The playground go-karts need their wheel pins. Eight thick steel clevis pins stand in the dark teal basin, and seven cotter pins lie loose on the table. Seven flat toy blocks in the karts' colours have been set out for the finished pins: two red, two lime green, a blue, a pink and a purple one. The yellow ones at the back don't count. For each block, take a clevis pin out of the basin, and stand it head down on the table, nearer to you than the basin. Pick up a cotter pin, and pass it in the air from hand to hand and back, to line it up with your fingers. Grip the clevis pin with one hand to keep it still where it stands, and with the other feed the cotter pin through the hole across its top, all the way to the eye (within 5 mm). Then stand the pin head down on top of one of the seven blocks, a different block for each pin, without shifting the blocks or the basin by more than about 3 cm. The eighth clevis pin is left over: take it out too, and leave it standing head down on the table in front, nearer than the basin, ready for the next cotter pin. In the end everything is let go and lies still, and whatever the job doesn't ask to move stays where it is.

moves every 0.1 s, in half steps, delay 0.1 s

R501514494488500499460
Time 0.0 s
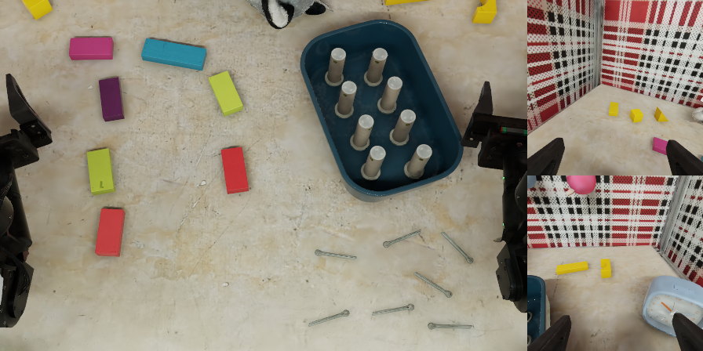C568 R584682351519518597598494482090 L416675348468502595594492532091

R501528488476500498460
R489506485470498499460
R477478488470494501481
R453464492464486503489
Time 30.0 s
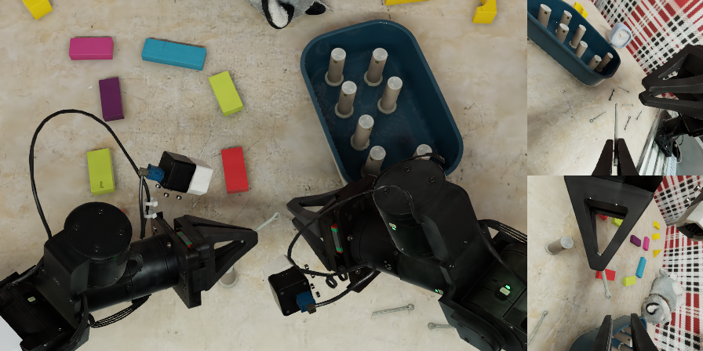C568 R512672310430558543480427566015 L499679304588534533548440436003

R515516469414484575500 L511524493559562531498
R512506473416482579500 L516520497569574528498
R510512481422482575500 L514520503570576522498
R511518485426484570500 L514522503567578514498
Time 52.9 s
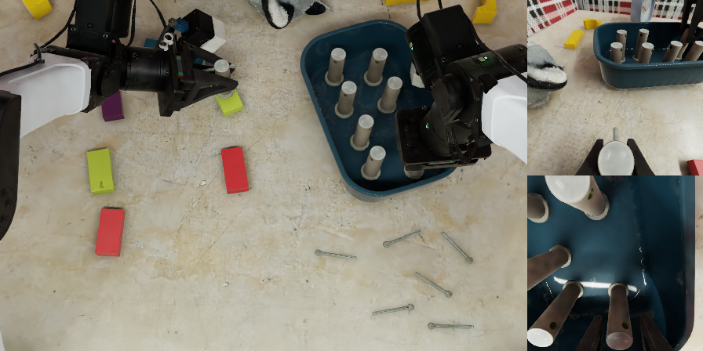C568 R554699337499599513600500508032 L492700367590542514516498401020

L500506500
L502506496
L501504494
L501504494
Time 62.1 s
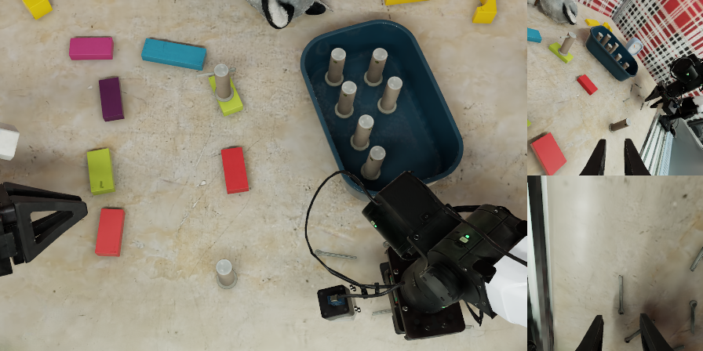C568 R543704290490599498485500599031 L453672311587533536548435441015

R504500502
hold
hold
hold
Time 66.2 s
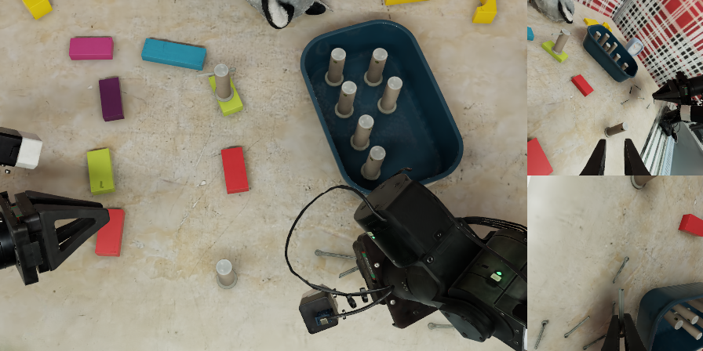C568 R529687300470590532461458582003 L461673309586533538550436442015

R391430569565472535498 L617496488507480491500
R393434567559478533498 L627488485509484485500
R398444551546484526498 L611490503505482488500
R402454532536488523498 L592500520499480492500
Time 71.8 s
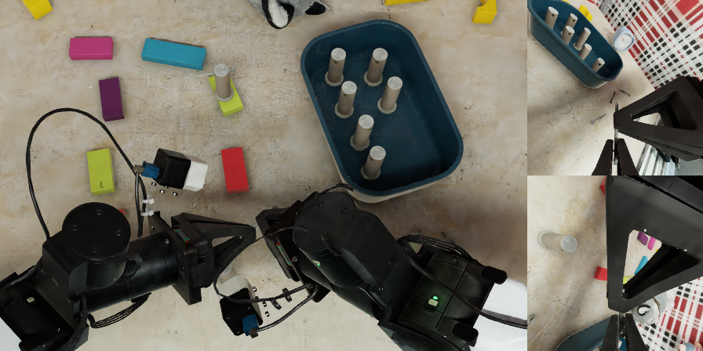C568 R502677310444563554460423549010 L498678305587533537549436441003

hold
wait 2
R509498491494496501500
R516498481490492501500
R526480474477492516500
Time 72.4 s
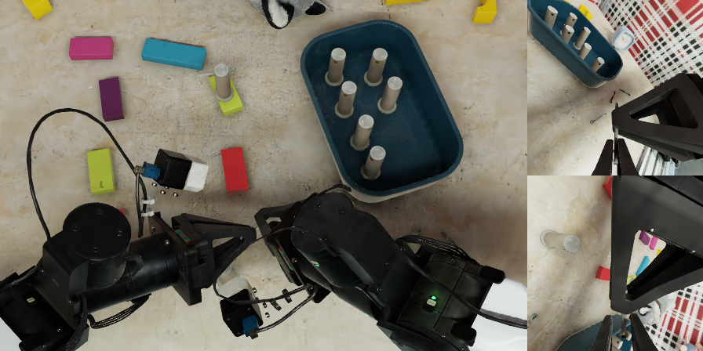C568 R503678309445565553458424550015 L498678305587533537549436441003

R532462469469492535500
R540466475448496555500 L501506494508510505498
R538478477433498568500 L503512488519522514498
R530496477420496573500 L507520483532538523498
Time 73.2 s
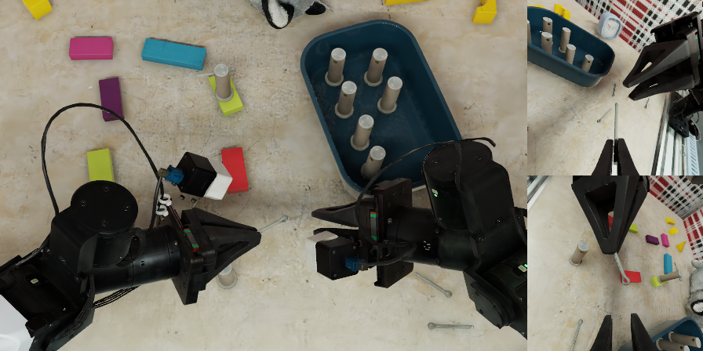C568 R518679309419552527497451587015 L500680305589538524539460417003

R508490497434486576500 L512538495562576519498
R493502493443486563500 L510534495551566512498
R481510488450484550500 L505532494541556507498
R472502482469484537500 L501528490526542502498
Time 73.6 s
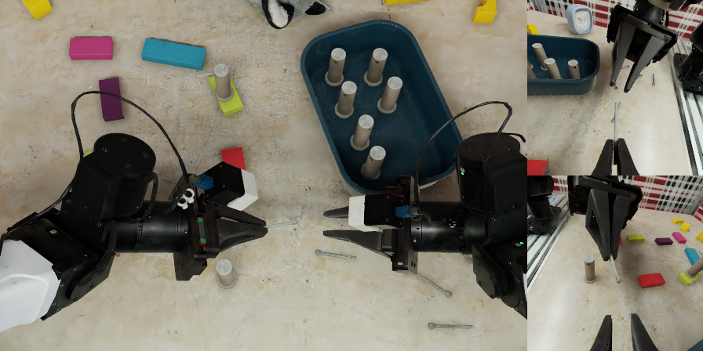C568 R520686310406533513509488599015 L502684309590542508513490401003

R471492484484486525500 L501524490516530501498
R477478486498488518500 L499518488506520499498
R485474491501490514500 L499512488500512500498
R493478493501494510500 L499510490494508501498
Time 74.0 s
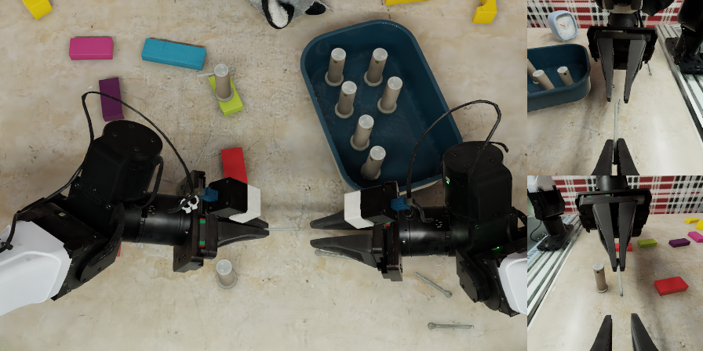C568 R516688308403524506506499600015 L502686309591542501500502400003

R497484492499494508500 L497512492492506501498
R497488492499494506500 L497512492490504501498
R499492490498494504500 L497512492490504501498
R499494492498496504500 L497512492490502503498
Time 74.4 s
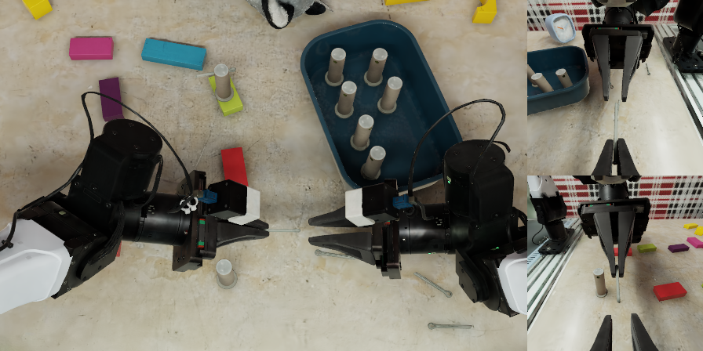C568 R516687309403522505505499600015 L502687308591542499498503400003

R499496494 L499506494494502501498
R500498496
hold
hold
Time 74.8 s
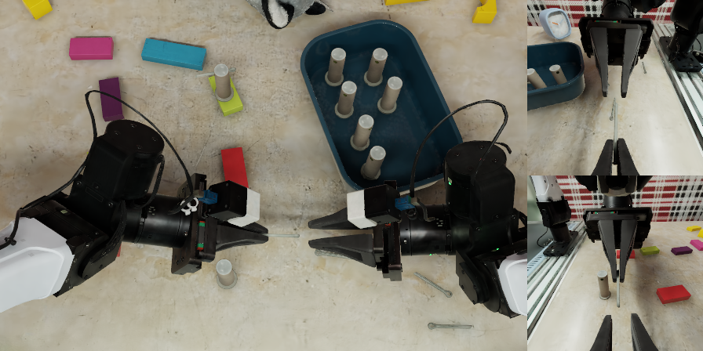C568 R516686308402520503503499600015 L502688307591542497497500400003

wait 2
R496500502
R491496507502504500500
R480498504
R474502502502502498500
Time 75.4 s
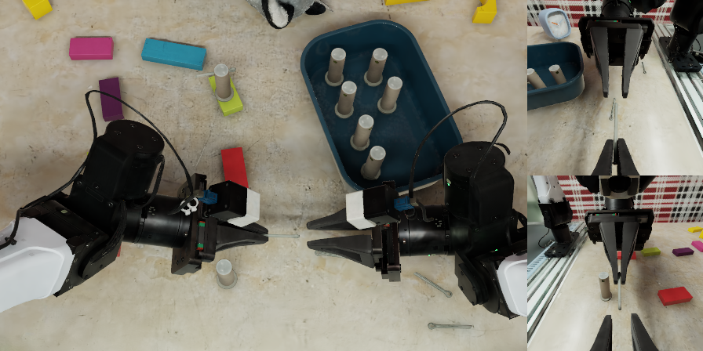C568 R515686307402520502502499600015 L502688307591542497496499400003

R476506502
R483504507
R489502511
R495500510
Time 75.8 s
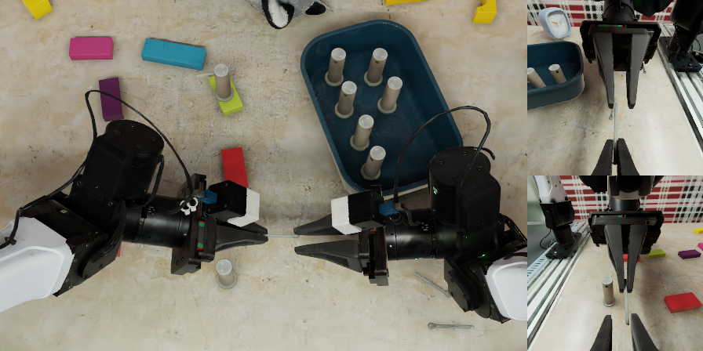C568 R511686306402520501501500600015 L502688307591542496497499400003

R497502510
R499502510
R499502510
R499502510
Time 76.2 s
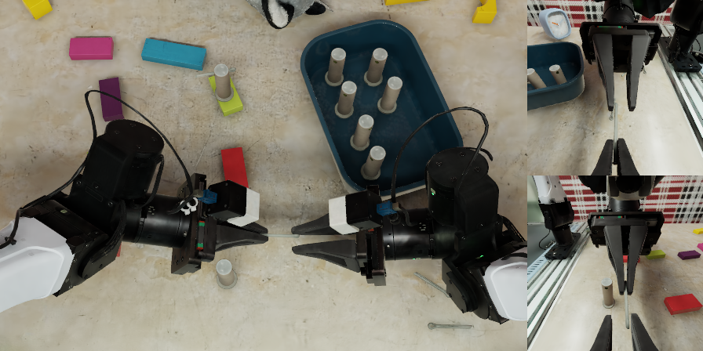C568 R511686306402520502502500600015 L502688307591542497496499400003

R499502508
R501500508
R501500506
R500498504
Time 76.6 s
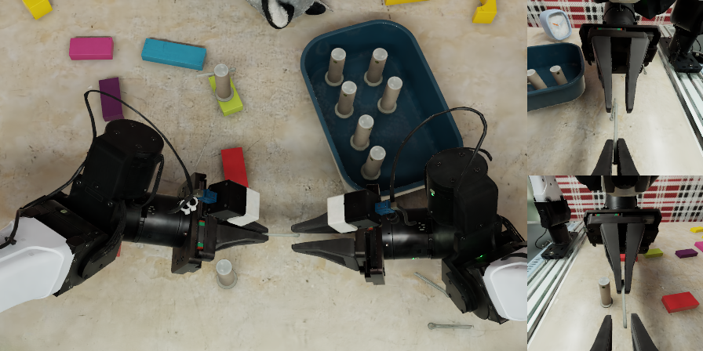C568 R511686307402521503503499600015 L502687308591542497497500400003

hold
hold
R500498502500498502485
R500498502500498502485
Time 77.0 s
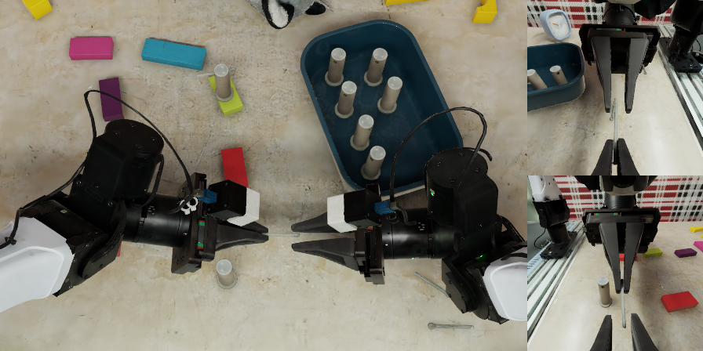C568 R511687307402521504504499600011 L502687308591542497496500400003

R500498500500498502495
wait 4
R498498498
R498498496
R500496498
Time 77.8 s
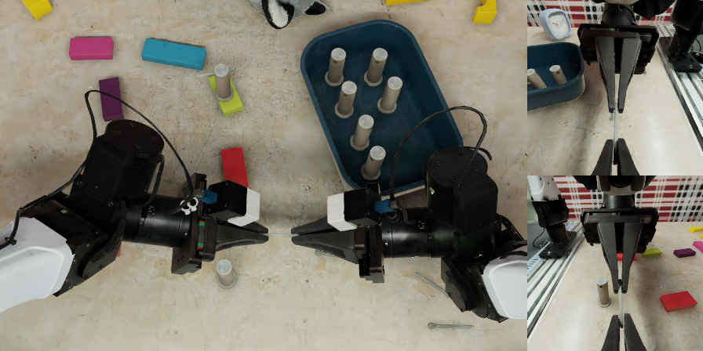C568 R511687307402521504504499600003 L502688308591542497497500400003

R500496498
R500496498
R500496496
R500496498
R500496498
R500498498
R500496498
R500496498
R500498496
R500498496 L500502500500500500540
L500500500500500500540
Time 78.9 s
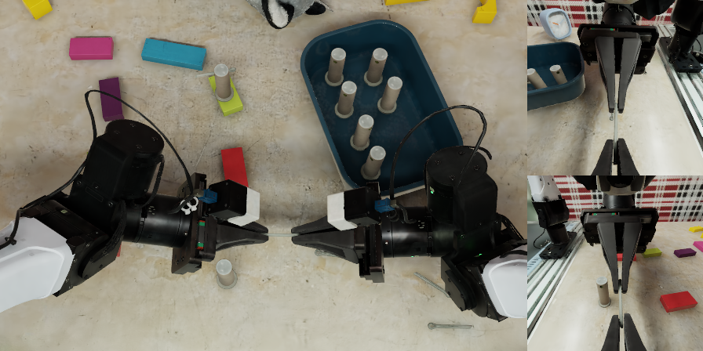C568 R511687307402521503503500600003 L502688308591542497497499400009

L500502500500500500528
R501502508502506498498
R501502510502506496498
R501504510502506496498
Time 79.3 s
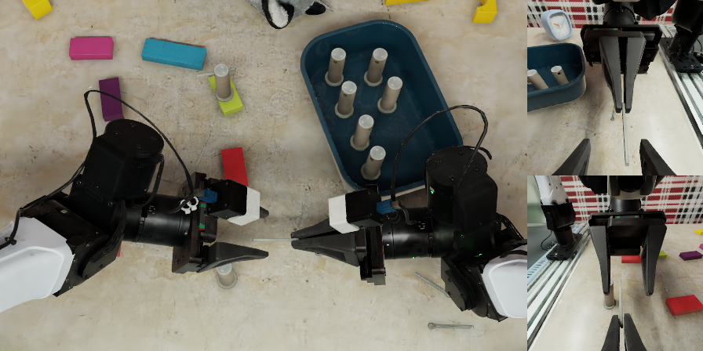C568 R511686306402519500500500600003 L502687308591542497497500400043

R501504510502506496498
R501508508500506496498
R501506506 L493504491
R500504502 L489504485502502500500
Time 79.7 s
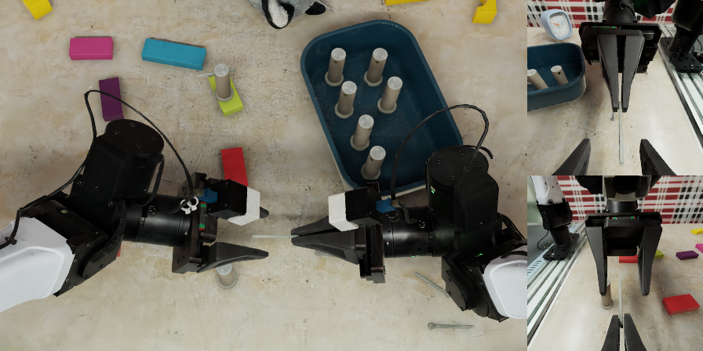C568 R511686307402520502502500600003 L502687308591542497497500400043

R498504500504502502498 L474508472506502498500
R494504499508500503498 L465506465511502493500
R491516489508500505498 L463522471513502493500
R490532479504498504498 L470540480511502491500
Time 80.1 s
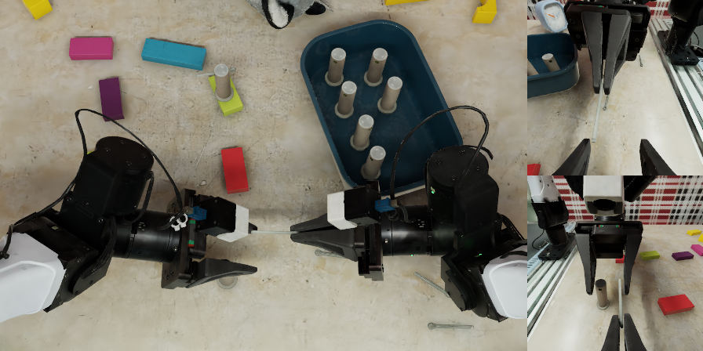C568 R510686308402520504504497600003 L498692304590543498498499400043

R492546471 L479556488506502496500
R494546470500498502498 L483568489500504498500
R494540474498498500498 L491546493500504498500
R496536476496498500498 L496526496502504496500
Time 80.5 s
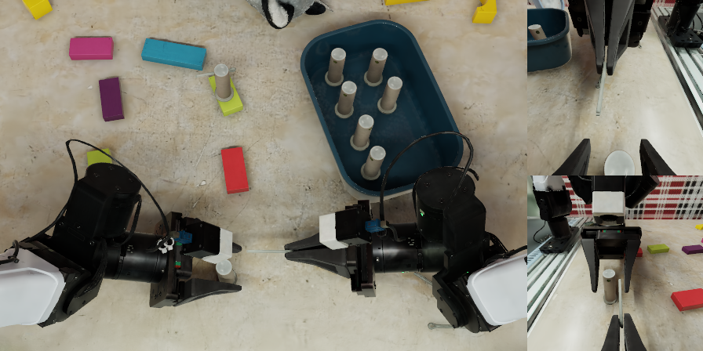C568 R509694304402521503502498600003 L493703301590545498499498400043

R493520483 L500504496505504494500
R491514487 L500496496505504494500
R491504489 L499494494503504494500
R491502491 L498496494502504496500
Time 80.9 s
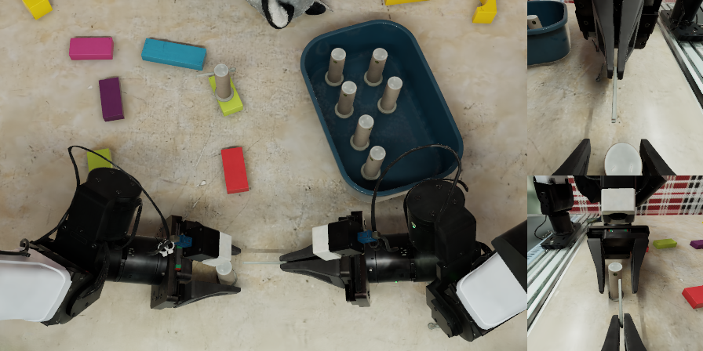C568 R507697302402521502501499600003 L493705301590544499499499400043

R495504492 L497498492
R497506492 L497500490
R501508494 L497500490
R501508494 L499500494
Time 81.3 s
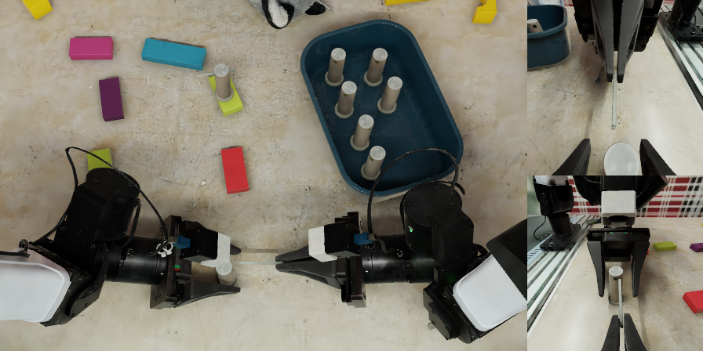C568 R506696302402520502502498600003 L493705301590543498498500400043

R501508494
R501508492
R501506492
R501504494
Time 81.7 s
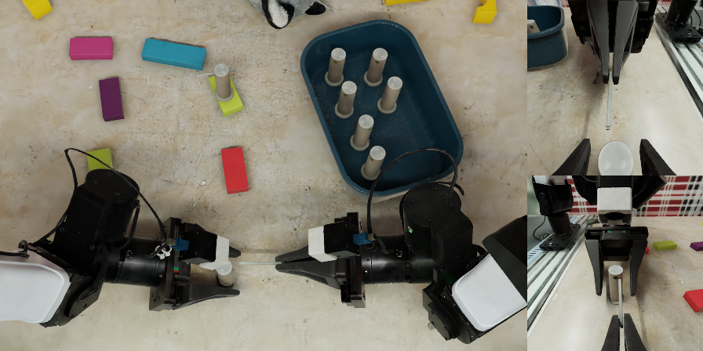C568 R506697301402521502502499600003 L493705300591542497497500400043

R502502496
hold
hold
hold
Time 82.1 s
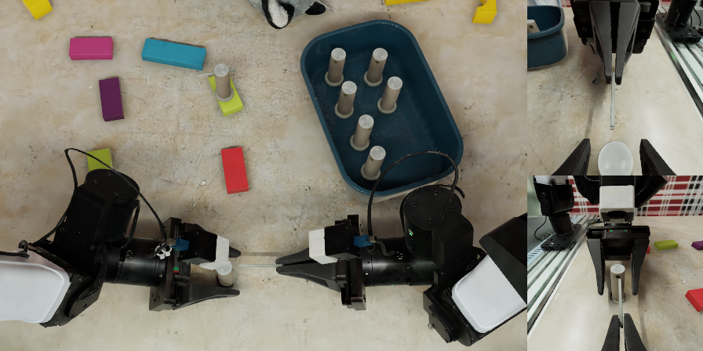C568 R507697301402520502502499600003 L493705300591542497497500400043

hold
R500504498 L500498500500500500460
R498506496 L500498500500500500460
R496504496 L500500500500500500477
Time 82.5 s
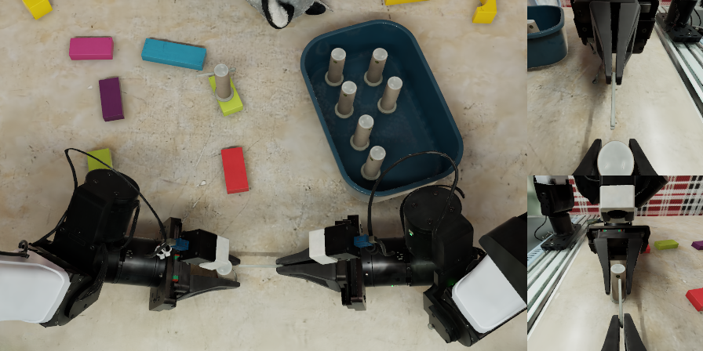C568 R507697301402520502502500600003 L493705300591542497497500400021

R496500498 L500498500500500500481
L500498500500500500481
L500500500500500500481
hold
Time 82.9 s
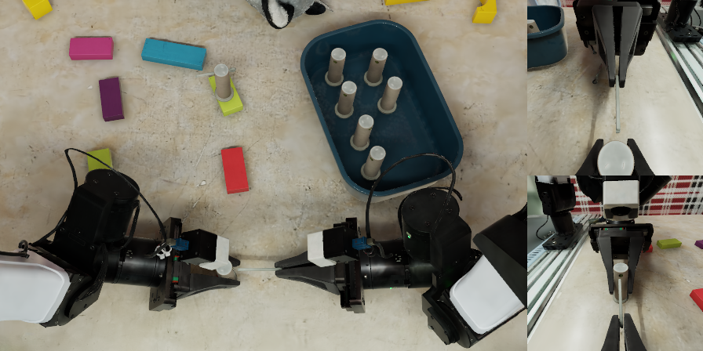C568 R506698300402521501501500600003 L493705300591542497497500400020

hold
R496498504
R496498504
R494498502
R494498502
R494496504
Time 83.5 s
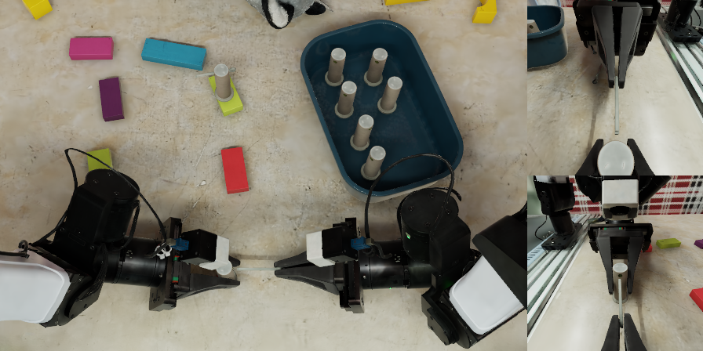C568 R506698300402521501502500600003 L493705300591542497497500400020

R494498504
R494498504
R494498502
R494498502
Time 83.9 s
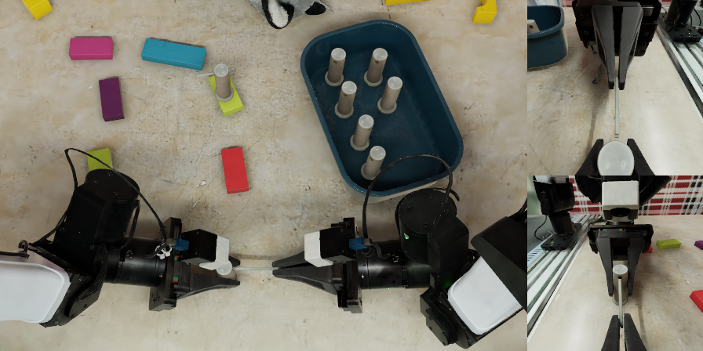C568 R505698300402521502502500600003 L493705300591542497497500400020

R494498502
R496500502
R496500502
hold
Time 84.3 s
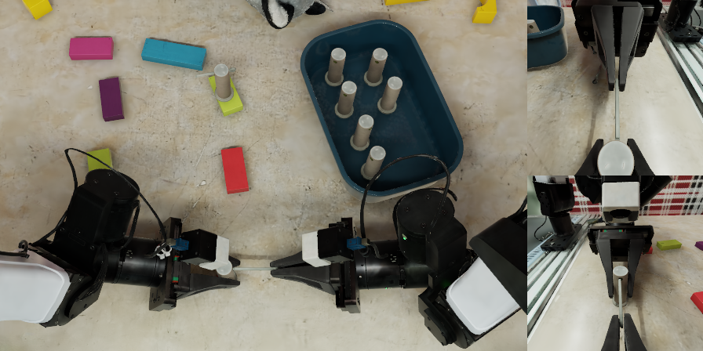C568 R505698300402521502502500600003 L493705300591542497497500400020

hold
hold
hold
hold
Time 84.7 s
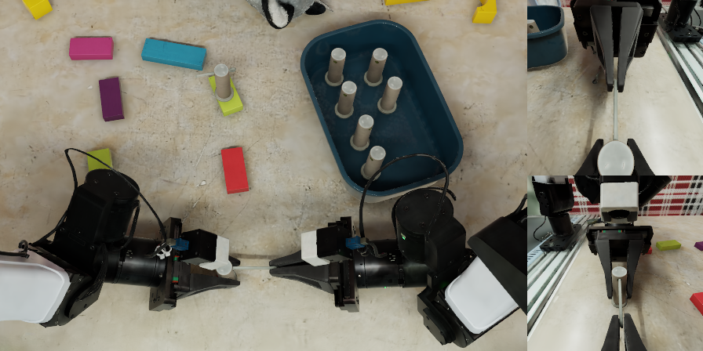C568 R504698300402520502502500600003 L493705300591542497497500400020

hold
hold
R498500500
hold
R496500500
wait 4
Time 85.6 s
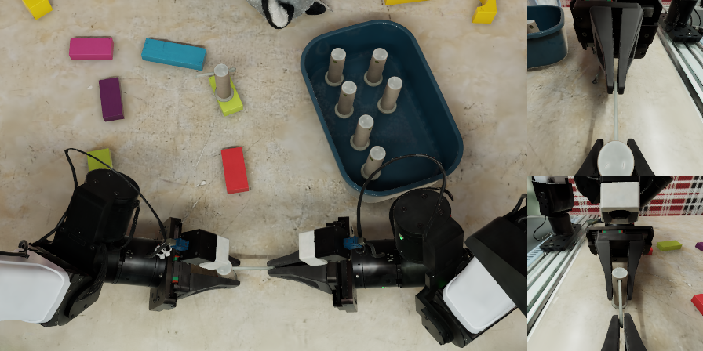C568 R504698300402520502502500600003 L493705300591542497497500400020

R498500502
R496500504
R490500505
R484500503500502500498
R478500504
R474500504
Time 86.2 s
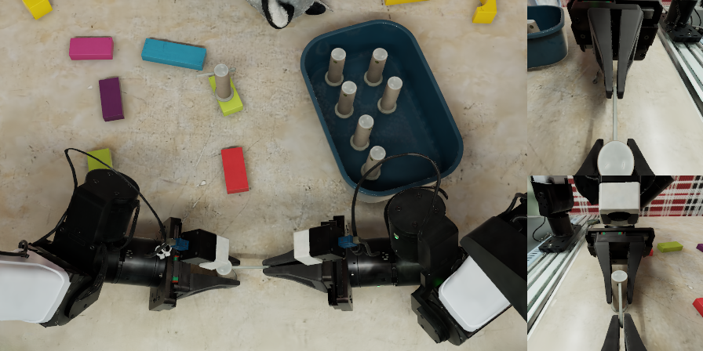C568 R502698301402520501501499600003 L493705300591542497497500400020

R472500504
R472500504
R474500504
R476500502
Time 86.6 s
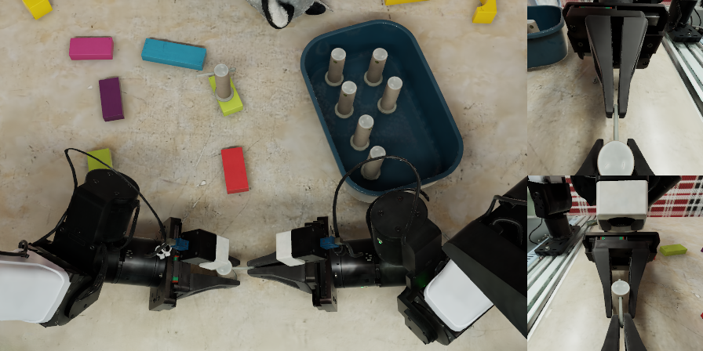C568 R497698300402520501501499600003 L493705300591542497497500400020

R480500502
R484498503
R488498503500500500498
R490500503
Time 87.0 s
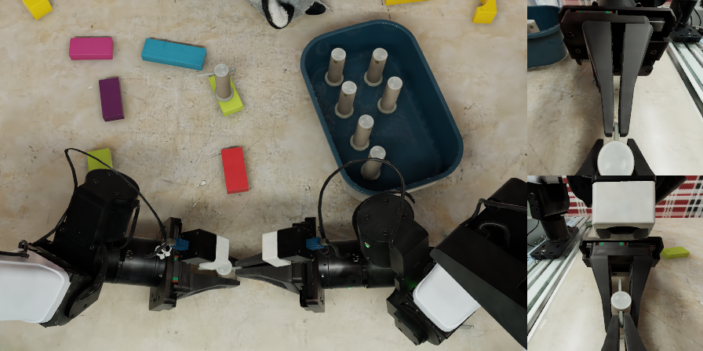C568 R494698301402520502502499600003 L493705300591542497497500400020

R494502501
hold
hold
hold
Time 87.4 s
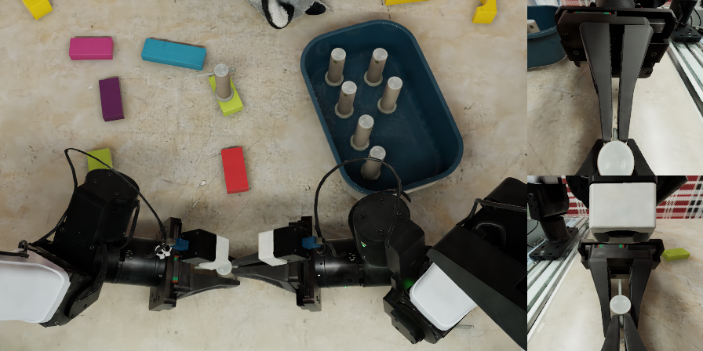C568 R493698301402520502501499600003 L493705300591542497497500400020

R500500500500500498531
R500500500500500498531
R500500500500500498522
hold
hold
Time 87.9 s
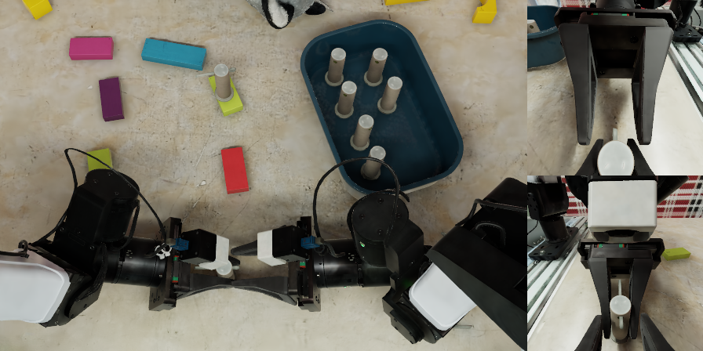C568 R493698301402521502501499600032 L493705300591542497497500400020

hold
R513500493498496498500
R525504484496492498500
R555512485487496489500
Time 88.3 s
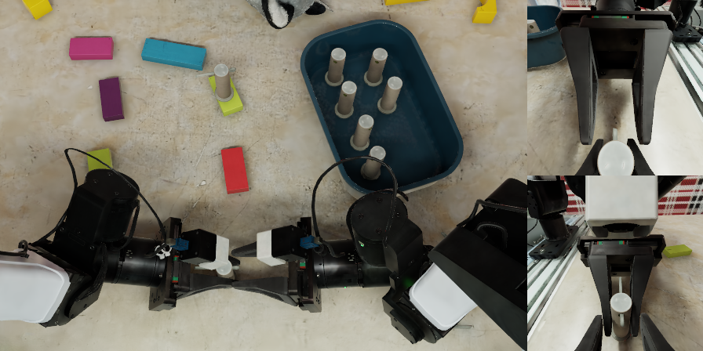C568 R493698300402522501501500600032 L493705300591542497497500400020

R581524489476502480500
R585492503478512476500 L496498494494500502490
R573462508482516471500 L493498487488500505490
R557444507485518467500 L491476489488502505490
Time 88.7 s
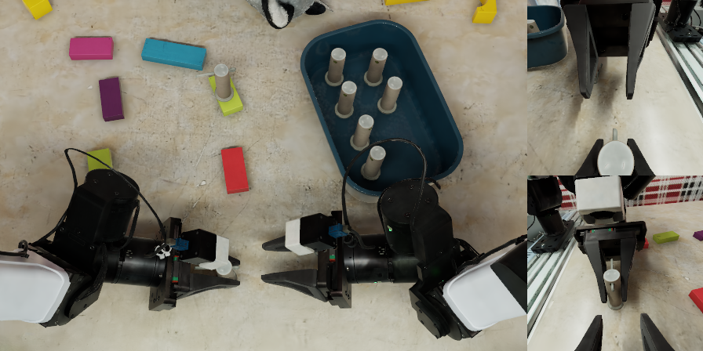C568 R503695303404528505507505600032 L493705300590543497497499400020

R549450514485522459500 L493454491492502503490
R553478528478526452500 L491434517500502500490
R561502535473530444500 L489426539506500496490
R571526538471530440500 L479444566504496496490
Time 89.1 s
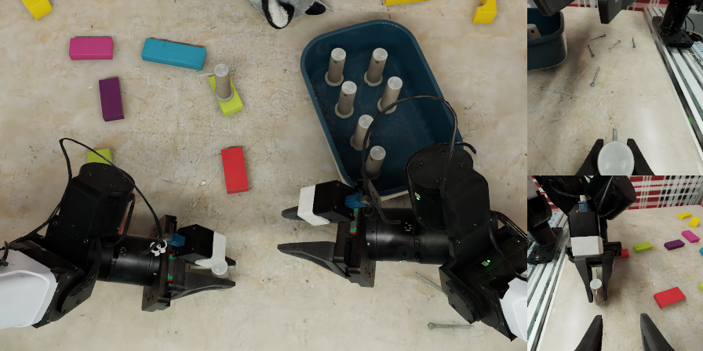C568 R508679308409538516518500598032 L492699301590544496497497400020

R573534536473528438500 L470462577502494496490
R575536534475524438500 L465480585500492498490
R575536532475522438500 L463490589498492498490
R575540532473518436500 L465494587496492498490
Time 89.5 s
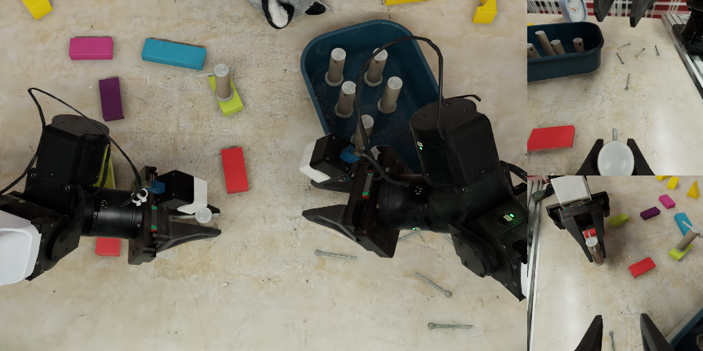C568 R517678316425562524532501595032 L487694315590544504505500400020

R577538532473516436500 L467492585498492496490
R577534534473512438500 L469490581500492496490
R579528535473508440500 L469488581499490494490
R576526546475506444500 L469488581498490494490
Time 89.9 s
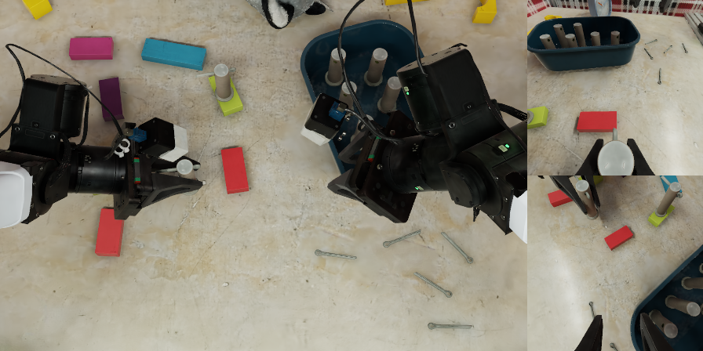C568 R525679325448582523540500592032 L481694330589544511512499401020

R573524556478504450500 L469488583498490494490
R562538551481502459500 L469488583498490496490
R556550543481502467500 L469488583498488496490
R541556515482500477500 L467490583498488494490
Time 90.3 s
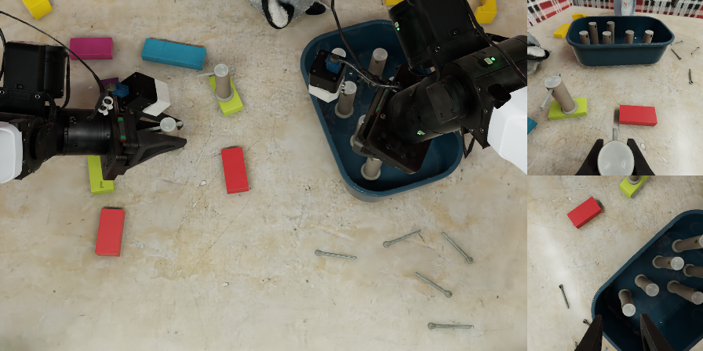C568 R533681336467593519543496590032 L475694345588544518520499402020

R528554496485500485500 L465492585496488494490
R517536489489498493500 L461494590496488494490
R513528489492500495500 L462492592496488496490
R509524491492500497500 L463492589496490494490
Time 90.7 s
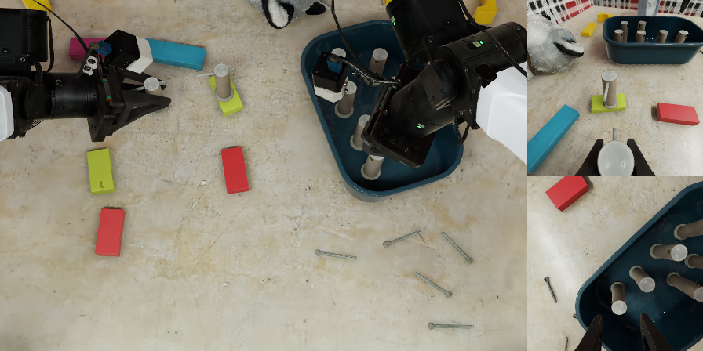C568 R536686338474595515543497590032 L469695360586544525527500404020

R509522491492500497500 L465492587496492494490
R509522491492500499500 L470492575496494494490
R509522491492500499500 L473492562496496494490
R507520493492500499500 L483490542496498494490
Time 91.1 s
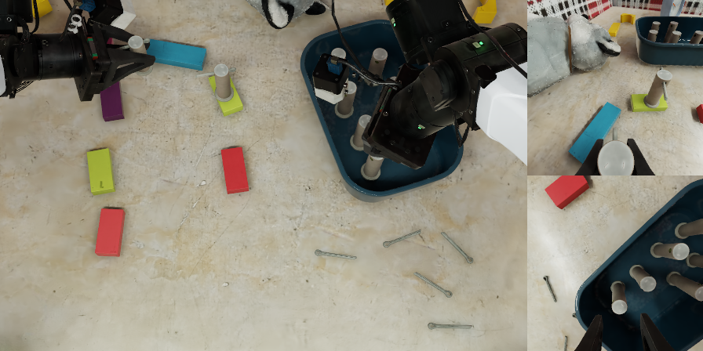C568 R537686337474596515543497590032 L463695374585544530533501405020

R504514496 L489490531496500494490
R500506496 L495492514496502494490
R500500496 L499492506496502494490
R500498496 L500492500
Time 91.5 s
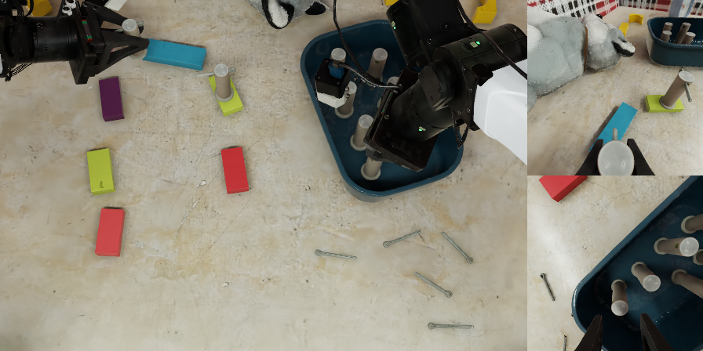C568 R538688337476596512543499590032 L461694379584544531534500406020

R500498496 L500492500
R498498496 L500490502
R498498498 L500490502
L498492502
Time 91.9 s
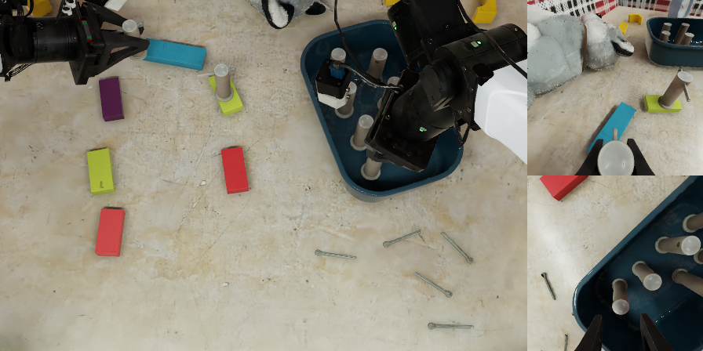C568 R538689337475596512543500590032 L462694379585544530534499406020

L498494502
hold
hold
hold
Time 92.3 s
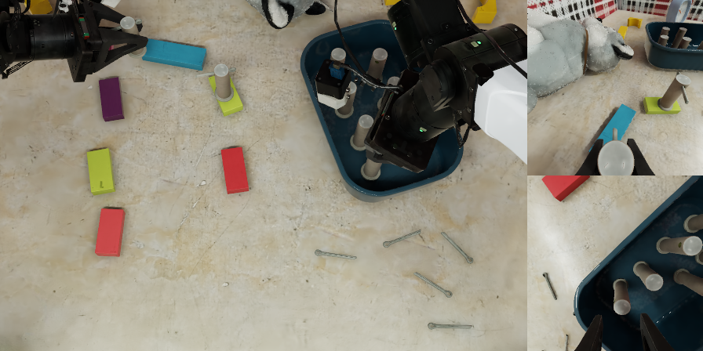C568 R538689336475596511543500591032 L461693379586542529533498406020

hold
R499508510506500501500 L507500507502498502490
R496518518508500503500 L511500513502496502490
R499544514506500501500 L530504520
R501560510504500500500 L546506526
R502560506500500500500 L562514527504498502490
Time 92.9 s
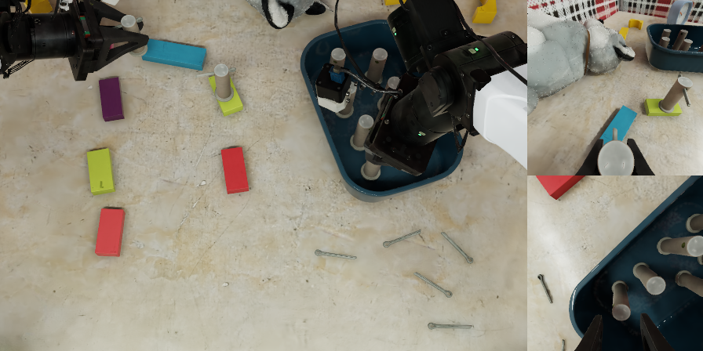C568 R538692337475596512543500591032 L462694380586541530534497406020

R501548506 L568518526506500503490
R499522512 L546524524504498504490
R495508512 L524528522504494506490
R495502512 L506522520504494506490
